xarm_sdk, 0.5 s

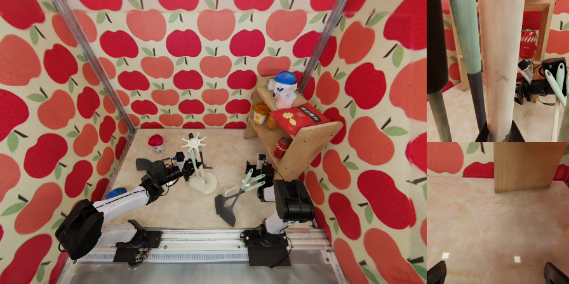R 379 -307 99, 95 3 -32, 3 -100 -2, 91. L 274 17 270, 46 -89 2, -89 -46 0, 18. Camera -129 -48 903, 64 -1 -77, -1 -100 0
right.set_servo_cartesian([379.4, -307.0, 98.5, -177.3, -71.4, -1.1])
right.set_gripper_position(850)
left.set_servo_cartesian([273.8, 16.9, 270.5, -5.4, -89.0, 123.0])
left.set_gripper_position(169)

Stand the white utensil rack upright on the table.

right.set_servo_cartesian([379.4, -307.0, 98.5, -177.2, -71.4, -1.0])
left.set_servo_cartesian([271.4, 21.9, 288.8, -21.5, -83.8, 139.2])
left.set_gripper_position(0)
